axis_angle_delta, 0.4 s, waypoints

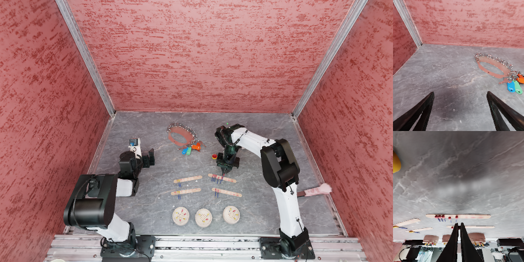R 312 -89 36, -27 11 -96, -27 -96 -3, 4. L 388 308 98, 93 -2 -37, 0 -100 7, 92. Camera -124 56 882, 63 -1 -77, 1 -100 1

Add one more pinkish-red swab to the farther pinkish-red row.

right position: -0.7 -0.6 -1.4; rotation: -0.70 0.69 0.19 2.3; gripper: 0.0
left position: 0.0 0.0 0.0; rotation: 0.17 -0.98 -0.12 0.1; gripper: 9.2
